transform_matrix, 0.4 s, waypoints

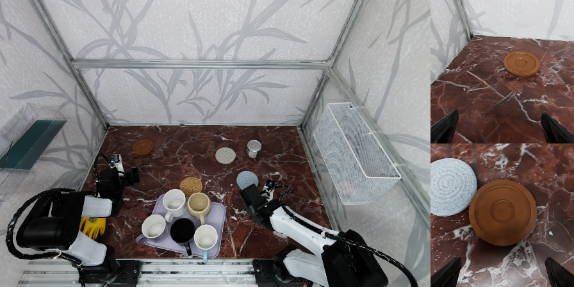R 225 -259 56, 51 -24 -83, -43 -91 1, 93. L 383 341 95, 91 18 -38, 18 -98 -4, 93. Camera -124 -62 877, 64 0 -77, 0 -100 0
right matrix: 0.750 -0.425 0.506 0.225 -0.348 -0.905 -0.244 -0.259 0.562 0.007 -0.827 0.056; gripper: 0.093
left matrix: 0.382 0.184 0.906 0.383 0.037 -0.982 0.184 0.341 0.924 -0.037 -0.382 0.095; gripper: 0.093

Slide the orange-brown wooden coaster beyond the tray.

right matrix: 0.769 -0.426 0.477 0.236 -0.360 -0.905 -0.228 -0.260 0.528 0.003 -0.849 0.019
